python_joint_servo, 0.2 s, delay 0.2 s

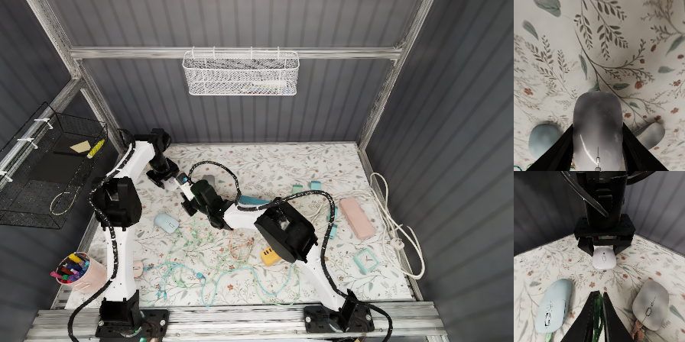R joints 52 131 89 21 2 -1, 396 196 113, 59 71 -38, 77 -64 1, 13. L joints -2 138 126 -73 -1 -53, 489 288 67, 8 2 -100, 77 -64 5, 57. Camera -124 -63 885, 63 -1 -78, -2 -100 0
right.servo_j([0.903, 2.286, 1.546, 0.371, 0.033, -0.010])
right.gripper.move(0.013)
left.servo_j([-0.037, 2.412, 2.200, -1.273, -0.019, -0.922])
left.gripper.move(0.057)

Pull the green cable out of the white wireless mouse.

right.servo_j([0.906, 2.292, 1.547, 0.367, 0.048, -0.007])
right.gripper.move(0.000)
left.servo_j([-0.029, 2.426, 2.196, -1.266, -0.041, -0.942])
left.gripper.move(0.016)
